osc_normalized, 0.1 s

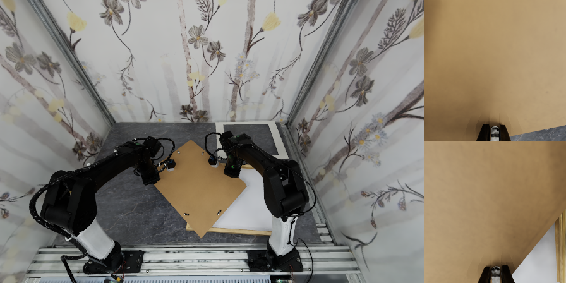R 337 -163 70, 0 -2 -100, 95 -32 1, 8. L 307 206 66, 0 -1 -100, -89 -45 0, 8. Camera -60 -60 803, 64 -1 -77, -1 -100 1

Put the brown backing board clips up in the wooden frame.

[0.021, -0.048, 0.000, 0.000, -0.002, 0.038, 1.00, -0.050, -0.059, 0.002, 0.000, -0.002, -0.034, 1.00]
